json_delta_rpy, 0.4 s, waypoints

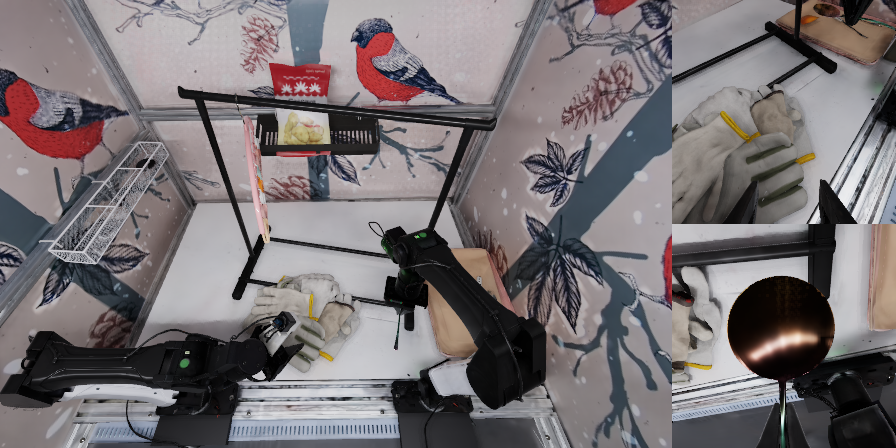R 171 -224 173, -15 4 -99, -27 -96 1, 5. L 95 47 187, 51 -63 -58, -79 -62 -1, 41. Camera -128 -58 873, 65 0 -76, -1 -100 -1

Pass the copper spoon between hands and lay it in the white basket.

{"right": {"position": {"x": 21.4, "y": 112.8, "z": -13.1}, "rotation": {"roll": -1.0, "pitch": -0.2, "yaw": -31.1}, "grip": 0.00}, "left": {"position": {"x": 1.6, "y": -3.7, "z": -2.0}, "rotation": {"roll": 0.2, "pitch": 0.0, "yaw": 0.0}, "grip": 0.46}}
